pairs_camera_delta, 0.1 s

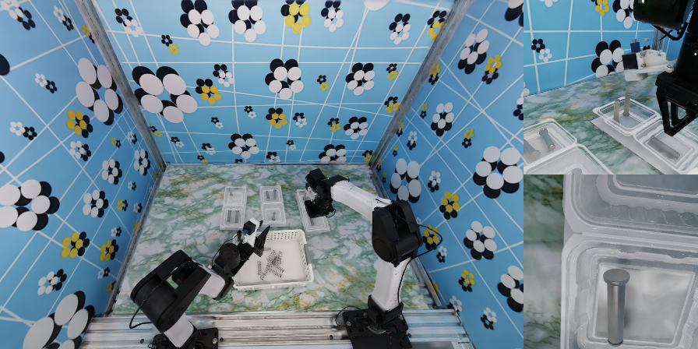R 222 172 928, -4 56 83, 98 -16 15, 24. L 9 187 785, 61 -59 53, 79 43 -43, 31. Camera 878, 1 -66 -75

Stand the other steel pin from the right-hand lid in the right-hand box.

R: position x=+0 y=+4 z=+22 rotation rx=+0.7 ry=-0.2 rz=+0.4 grip=-1 | L: position x=+0 y=+0 z=+0 rotation rx=-0.1 ry=-0.1 rz=+0.0 grip=+1
